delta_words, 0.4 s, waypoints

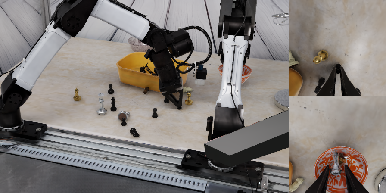R 305 672 1462, 6 97 25, 97 0 -23, 40. L 106 707 1285, 34 94 -1, -5 1 -100, 9. Camera 731, 0 47 88, 100 0 0

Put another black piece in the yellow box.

R left 2 up 21 near 5 tipaway 0 close 1 L left 16 up 60 away 2 tipnear 1 close 9
